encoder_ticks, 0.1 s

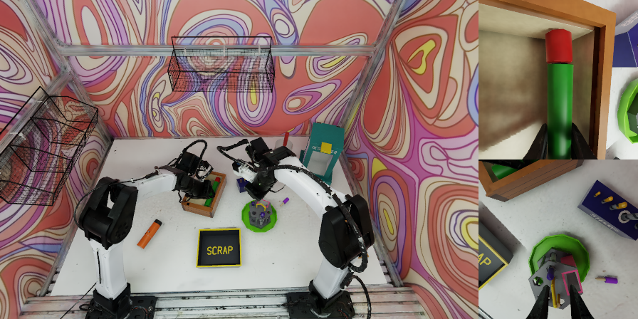R joints 28 99 86 -63 -5 -21, 322 -117 148, 16 19 -97, 76 -66 0, 22. L joints -27 115 76 -26 20 -17, 386 52 41, 20 -48 -85, -27 -86 43, 20. Camera -124 -49 874, 64 -2 -77, -3 -100 0
2367,3176,3025,1336,1989,1813,22,1744,3356,2911,1755,2280,1859,20

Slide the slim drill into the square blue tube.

2367,3176,3025,1336,1989,1813,22,1741,3367,2908,1758,2278,1862,0
